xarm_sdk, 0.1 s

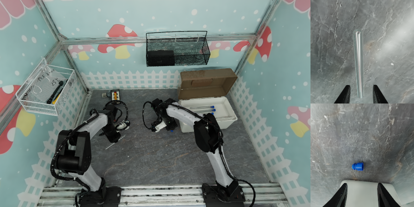R 365 -72 58, 14 -24 -96, 94 33 5, 41. L 285 271 56, -2 0 -100, -78 -62 1, 34. Camera -108 29 884, 62 0 -78, -1 -100 -1
right.set_servo_cartesian([365.1, -72.3, 58.4, 176.9, 16.0, 108.4])
right.set_gripper_position(382)
left.set_servo_cartesian([284.7, 271.4, 55.6, 179.2, 0.7, -51.6])
left.set_gripper_position(319)

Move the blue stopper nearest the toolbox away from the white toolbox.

right.set_servo_cartesian([358.2, -78.9, 52.7, 180.3, 17.3, 109.9])
right.set_gripper_position(378)
left.set_servo_cartesian([284.8, 271.4, 55.6, 179.3, 0.6, -51.5])
left.set_gripper_position(306)
